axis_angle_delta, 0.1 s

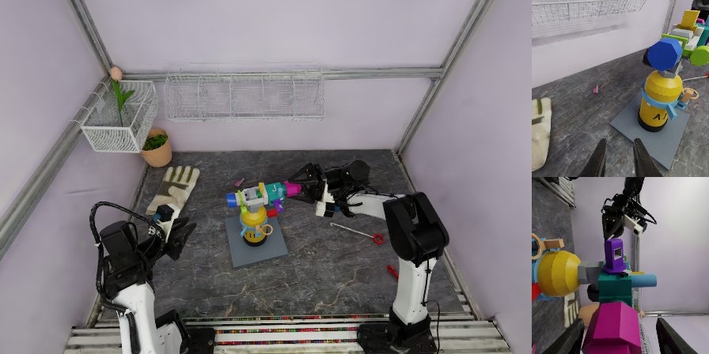R 348 -20 266, -25 97 2, 3 -1 100, 67. L 256 272 229, 76 -58 -29, -61 -79 -1, 23. Camera -110 67 878, 63 -2 -77, -2 -100 0

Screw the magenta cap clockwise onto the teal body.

right position: 0.2 0.0 -0.1; rotation: -0.07 0.92 -0.39 0.4; gripper: 6.8
left position: 0.0 0.0 0.0; gripper: 2.2
